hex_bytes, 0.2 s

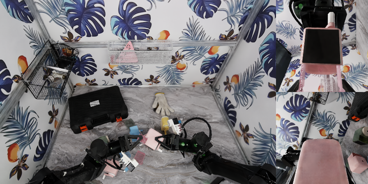R 86 648 294, -98 -7 16, -1 94 34, 54. L 7 646 298, 94 -12 31, 2 95 32, 54. Camera 872, 0 74 67, 100 0 0

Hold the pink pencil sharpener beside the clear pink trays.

7FF7FF8008017FF801DC782C7F481D7DE81B829DC3
